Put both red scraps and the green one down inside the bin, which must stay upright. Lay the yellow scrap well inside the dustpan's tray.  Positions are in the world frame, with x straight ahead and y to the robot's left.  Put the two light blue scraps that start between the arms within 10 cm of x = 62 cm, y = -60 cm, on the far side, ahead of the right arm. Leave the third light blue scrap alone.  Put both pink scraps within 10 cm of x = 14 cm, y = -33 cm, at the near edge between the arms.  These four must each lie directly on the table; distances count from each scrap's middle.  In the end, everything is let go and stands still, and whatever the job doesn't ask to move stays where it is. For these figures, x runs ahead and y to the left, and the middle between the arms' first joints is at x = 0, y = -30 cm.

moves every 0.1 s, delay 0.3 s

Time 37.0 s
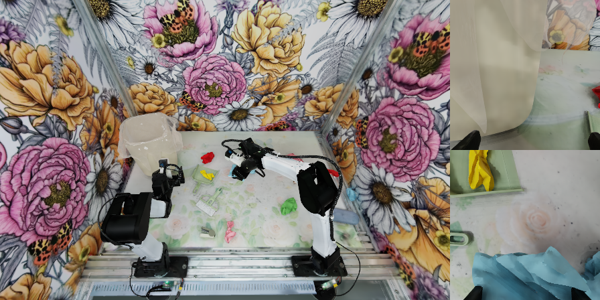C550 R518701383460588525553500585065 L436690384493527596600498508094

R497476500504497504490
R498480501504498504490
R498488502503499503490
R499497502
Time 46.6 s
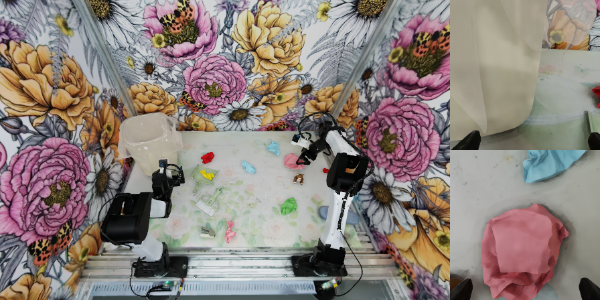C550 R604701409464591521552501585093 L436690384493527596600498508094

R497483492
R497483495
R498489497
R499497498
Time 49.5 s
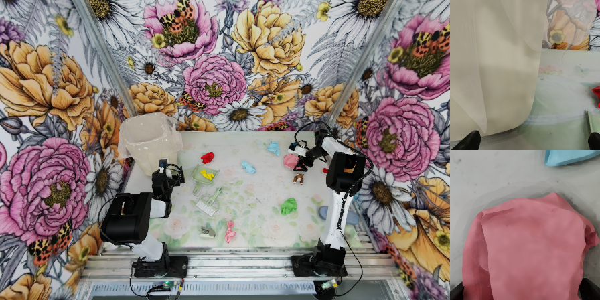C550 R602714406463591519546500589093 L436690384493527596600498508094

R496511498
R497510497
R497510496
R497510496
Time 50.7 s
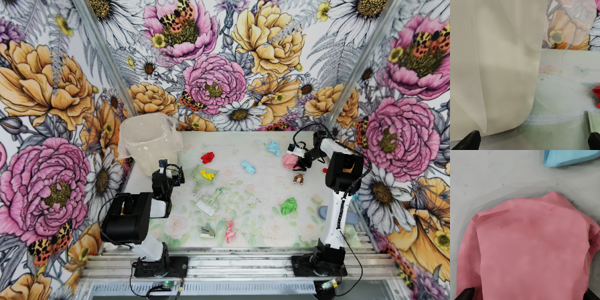C550 R602716407463590521545498589076 L436690384493527596600498508094

R497449495
R492435488
R487426481503501499490
R490434483504501499490
R495446489505502499490
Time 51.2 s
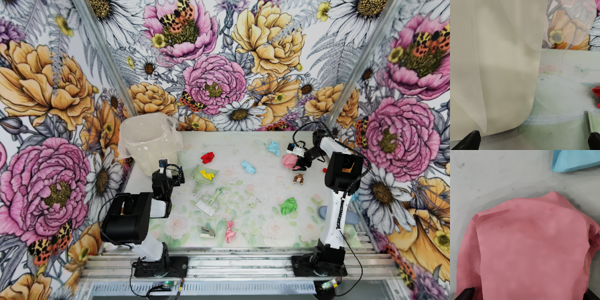C550 R600712406462591516544503590076 L436690384493527596600498508094

R502463496504502499490
R504476497502503499490
R504478497502503499490
R504478499503503499490
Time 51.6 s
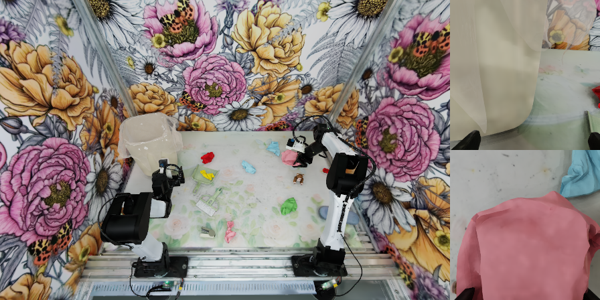C550 R596701402461591517542501591076 L436690384493527596600498508094

R504478500503502499490
R503480501504502499490
R503486501503501499490
R503493502
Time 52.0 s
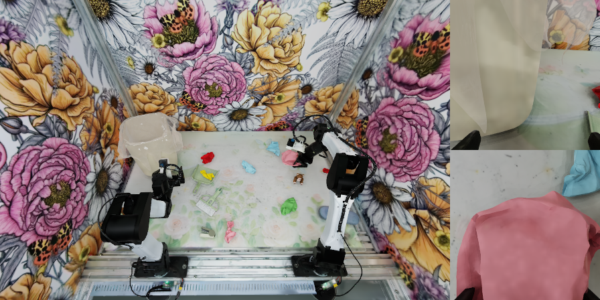C550 R596699401462591517543502590076 L436690384493527596600498508094

R503500502
R502502502
R502502502
R501502502
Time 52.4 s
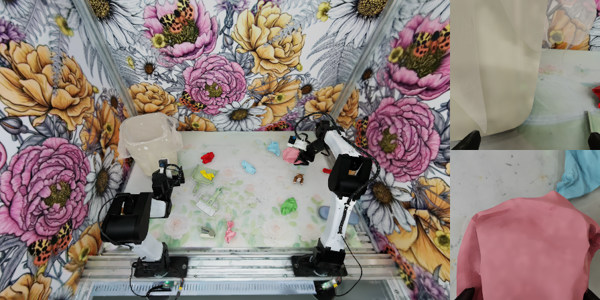C550 R596695401462591519544499590076 L436690384493527596600498508094

R500502502
R500502502
R500502501
R500503501
R500503500
R499503500
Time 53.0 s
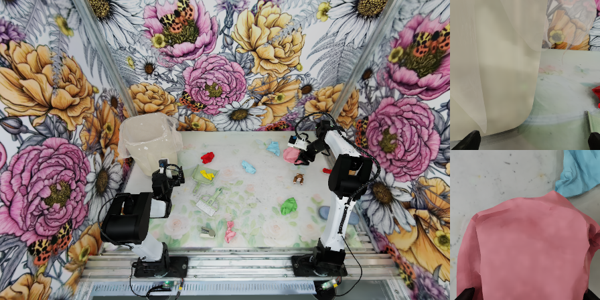C550 R596695402463591520544499590076 L436690384493527596600498508094

R491501488
R482498476
R474495464
R470484464
R469478469505500500490
R478483480505500500490
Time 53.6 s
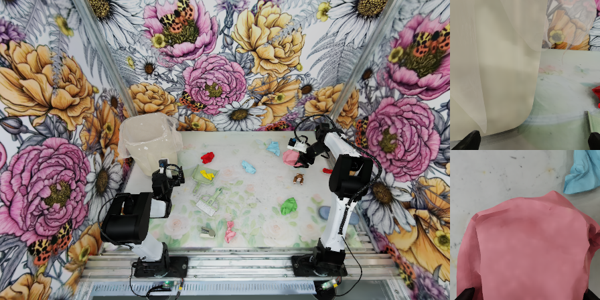C550 R594698394462591515545504589076 L436690384493527596600498508094

R480490478504501500490
R478494474
R473495465
R477491476
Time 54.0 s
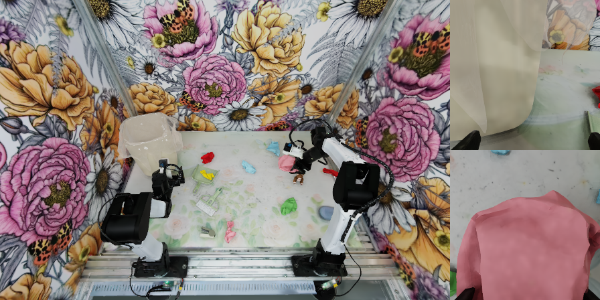C550 R586692386462591518544501590076 L436690384493527596600498508094

R478490478503501500490
R478494475
R474497465
R479496473
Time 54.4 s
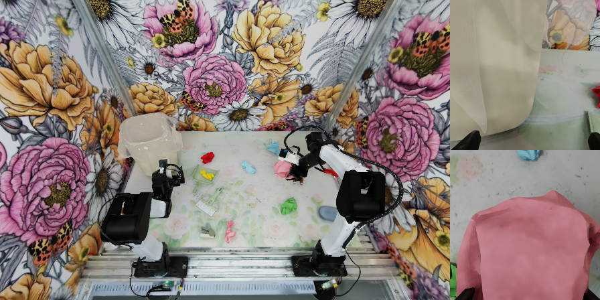C550 R578690377462591518543500590076 L436690384493527596600498508094

R479495475503501500490
R479497474503502501490
R475500466
R479498474
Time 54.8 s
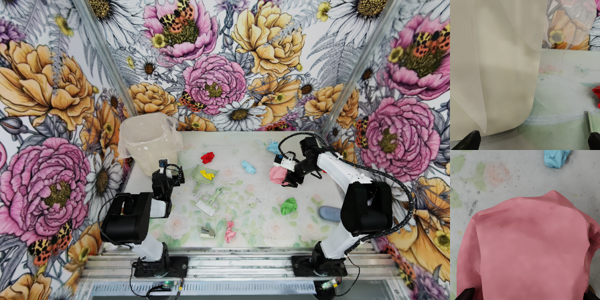C550 R571688367462591518543500590076 L436690384493527596600498508094

R479499476
R479502474
R476504467
R480502475
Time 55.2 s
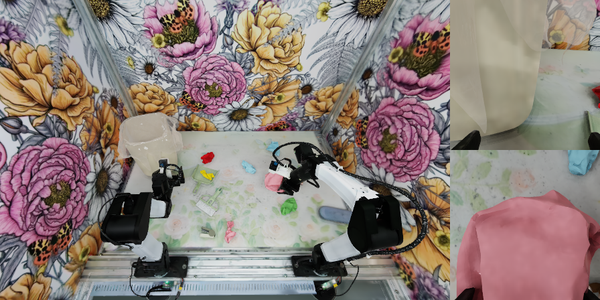C550 R565688357462591518543500590076 L436690384493527596600498508094

R481502478502503501490
R479506476501503501490
R476509469501503501490
R480506476
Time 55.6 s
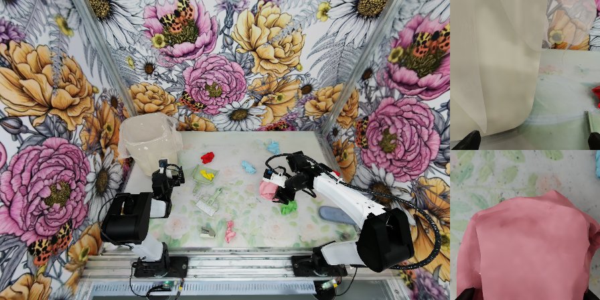C550 R558688348462591518543500590076 L436690384493527596600498508094

R482506479502504501490
R479507478503504501490
R476511471502503501490
R481508478502503502490
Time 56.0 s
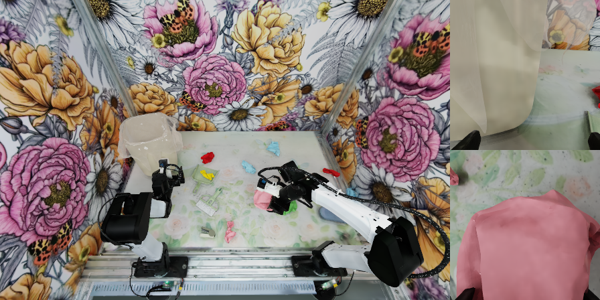C550 R551690338463591517542501591075 L436690384493527596600498508094

R482510482502505503490
R480515482503506503490
R476520475503504502490
R481514483503504503490
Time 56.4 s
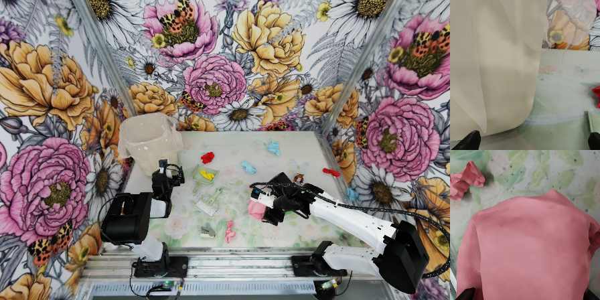C550 R545693328463592516542501591075 L436690384493527596600498508094

R486519495504505504490
R490525503504506504490
R492531502503504503490
R491528501503502503490
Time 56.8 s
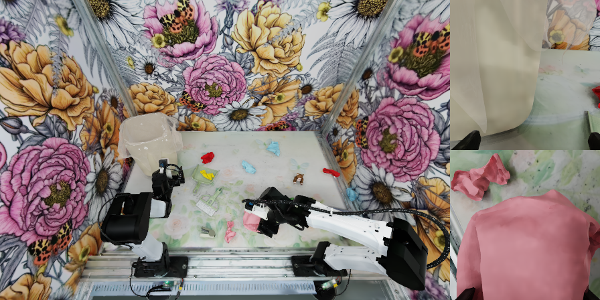C550 R539698320464592515541501591075 L436690384493527596600498508094

R489520503504501504490
R489515504504501505490
R491513504504501505490
R494513503503501504490
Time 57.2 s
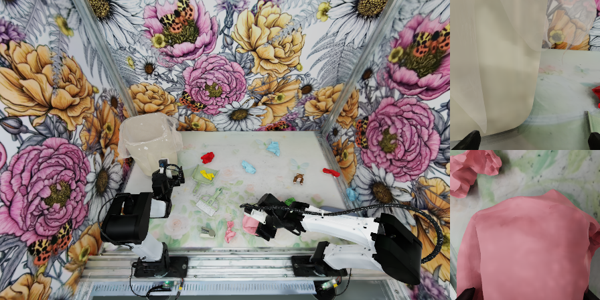C550 R539708319466593516544501590075 L436690384493527596600498508094

R495512503503500503490
R495511503503500503490
R495511502503500503490
R496512501503500502490
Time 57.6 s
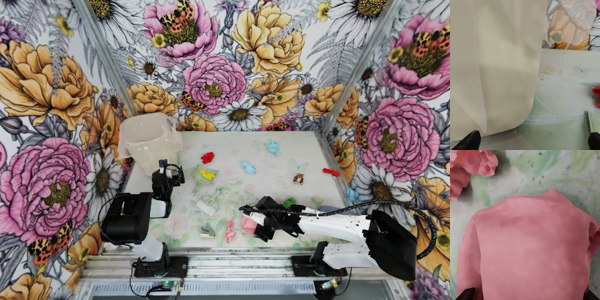C550 R538711320464592517545501589075 L436690384493527596600498508094

R496509501503500502490
R497506501502500502519
R497503501502500502519
R498503501502500502517
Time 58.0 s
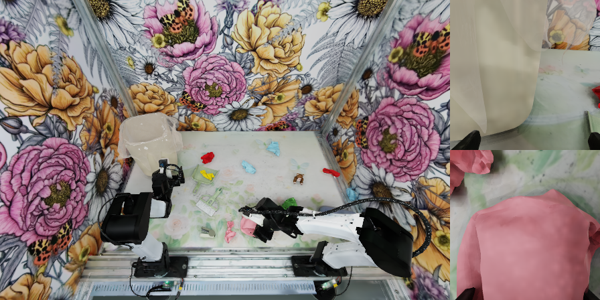C550 R538714320464592518545500589075 L436690384493527596600498508094

R498503501
R498504500
R499503500
R499502500
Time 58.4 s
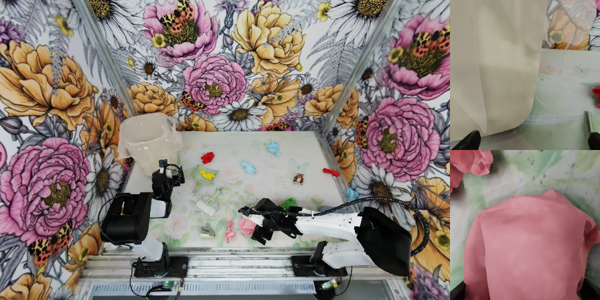C550 R537714320463591519545500589093 L436690384493527596600498508094

hold
hold
hold
hold
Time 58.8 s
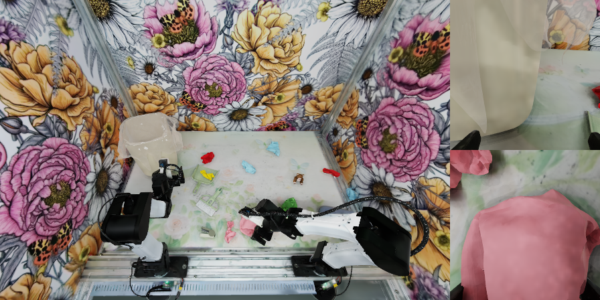C550 R537715320462591520545499589093 L436690384493527596600498508094

hold
R502493498
R503486497
R506470496
R506454496
R506440503
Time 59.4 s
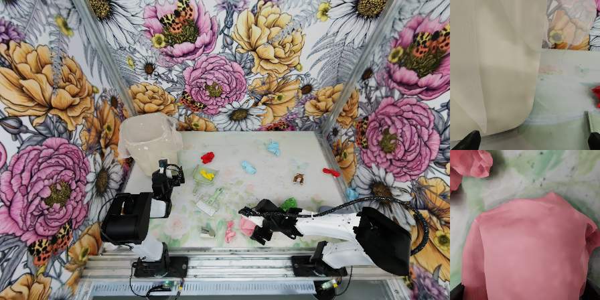C550 R538715320463591519545499589093 L436690384493527596600498508094

R509436508499502499500
R511454520497503496500
R512472528496504495500
R511487532495503494500
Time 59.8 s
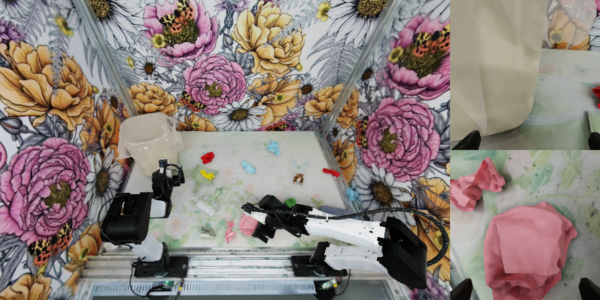C550 R537699321460589523546498589093 L436690384493527596600498508094

R507491533495502495495
R501488537497501498495
R498485539498501499500
R498488541498501500500
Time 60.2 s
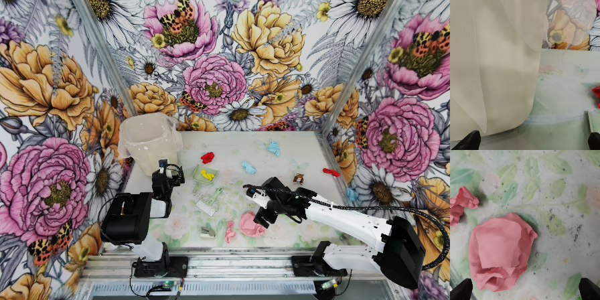C550 R540693333467592522554499584091 L436690384493527596600498508094

R498490541498502500500
R499493541498502500500
R499495541499502500495
R498496542499502500495
